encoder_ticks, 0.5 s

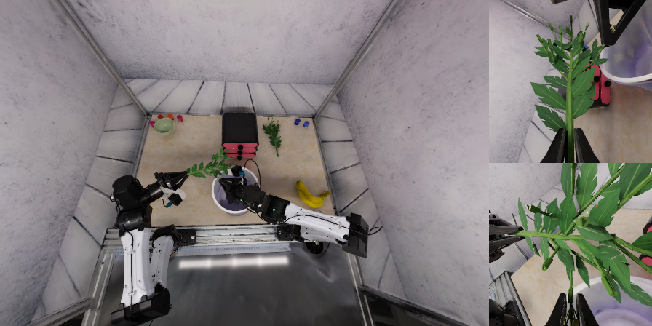R joints 67 72 49 5 13 28, 207 58 256, 60 75 -29, 65 -66 -38, 9. L joints 14 40 38 -23 67 83, 226 206 286, 58 -80 -16, -48 -17 -86, 7. Camera 3 18 900, 40 -8 -91, -5 -100 6
2808,2873,2602,2106,2200,2363,9,2211,2504,2482,1789,2811,2994,7

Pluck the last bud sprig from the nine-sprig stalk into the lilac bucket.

2847,2770,2538,2063,2243,2367,7,2212,2507,2482,1790,2816,2995,0
